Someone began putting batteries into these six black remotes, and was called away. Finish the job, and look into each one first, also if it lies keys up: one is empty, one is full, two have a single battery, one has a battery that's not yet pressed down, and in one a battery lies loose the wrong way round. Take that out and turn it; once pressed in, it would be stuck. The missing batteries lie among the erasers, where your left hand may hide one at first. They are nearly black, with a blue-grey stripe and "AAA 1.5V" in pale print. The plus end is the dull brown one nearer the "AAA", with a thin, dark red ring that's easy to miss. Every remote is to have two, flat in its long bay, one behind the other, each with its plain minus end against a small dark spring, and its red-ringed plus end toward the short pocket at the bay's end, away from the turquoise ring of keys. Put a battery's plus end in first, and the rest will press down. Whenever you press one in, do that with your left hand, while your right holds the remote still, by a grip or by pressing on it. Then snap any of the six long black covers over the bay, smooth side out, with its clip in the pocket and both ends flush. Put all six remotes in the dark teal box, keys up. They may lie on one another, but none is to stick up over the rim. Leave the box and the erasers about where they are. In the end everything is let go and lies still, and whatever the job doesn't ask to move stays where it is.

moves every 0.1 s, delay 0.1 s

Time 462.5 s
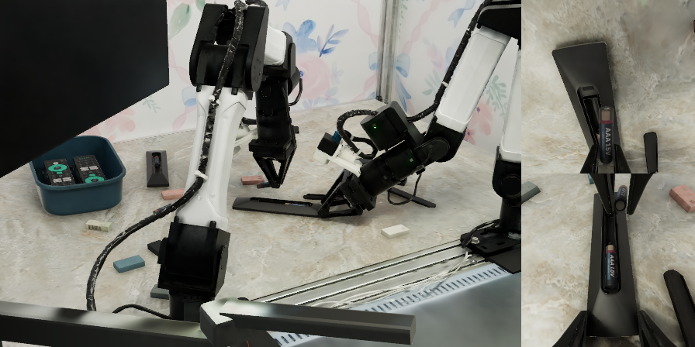C524 R533656567423561520524499597043 L514649572511599502531494595009

L505500495503489504492
L507499495503491503492
L506497496503493503492
L503498497502495502492
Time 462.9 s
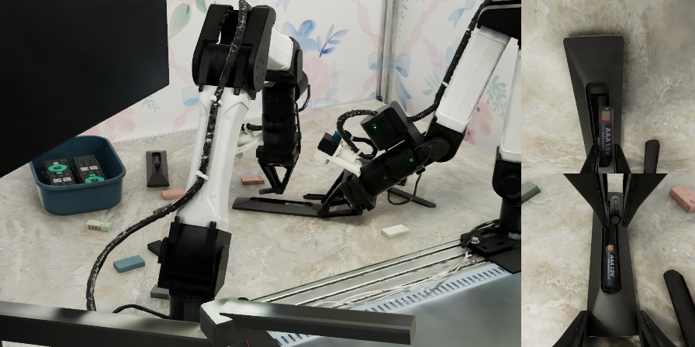C524 R533656567423561520524499597043 L515652571508600503521495598009

L500499498501496502492
L499501497500498502492
L500501497
L500501497
